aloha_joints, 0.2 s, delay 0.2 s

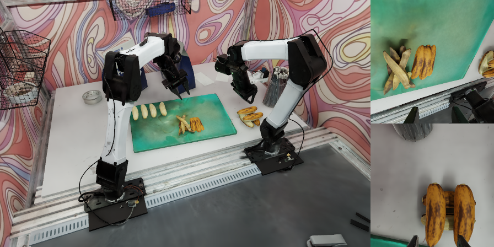R joints 21 80 59 -77 25 108, 204 -303 116, 2 -43 -90, -100 -8 1, 40. L joints -41 121 116 -77 25 -45, 281 -37 151, -20 -40 -89, 8 -92 39, 35. Camera -475 210 709, 70 -23 -67, -32 -95 -1
[-0.723, 2.116, 2.025, -1.347, 0.436, -0.790, 0.37, 0.365, 1.393, 1.026, -1.345, 0.431, 1.882, 0.42]

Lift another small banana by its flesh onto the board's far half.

[-0.723, 2.116, 2.025, -1.345, 0.436, -0.790, 0.37, 0.432, 1.507, 0.907, -1.207, 0.504, 2.017, 0.43]
